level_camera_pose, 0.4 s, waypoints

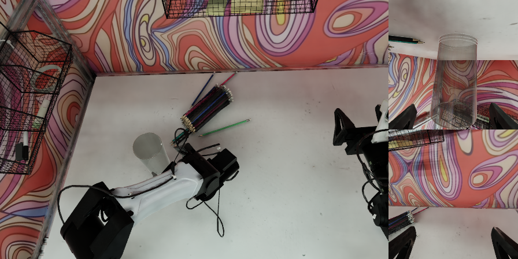R 295 593 362, -10 5 99, 99 13 9, 89. L -177 737 332, -64 47 61, -66 6 -74, 88. Camera 846, -12 86 50, 99 13 0
R574648340490505599599513509089 L456684333436547561434506426088

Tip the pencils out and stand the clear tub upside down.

L453685330432547557435499424089
